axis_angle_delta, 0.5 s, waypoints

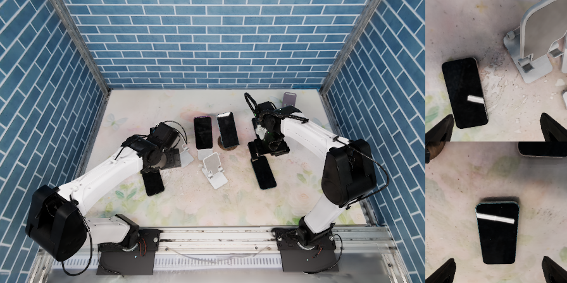R 291 -189 94, 3 0 -100, 20 -98 0, 92. L 253 204 115, 37 6 -93, 19 -98 1, 93. Camera -132 21 854, 54 -1 -84, -1 -100 0

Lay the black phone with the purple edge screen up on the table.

right position: 0.0 0.0 0.0; gripper: 9.3
left position: 5.6 -8.6 4.2; rotation: 0.19 -0.98 -0.08 27.6; gripper: 9.3
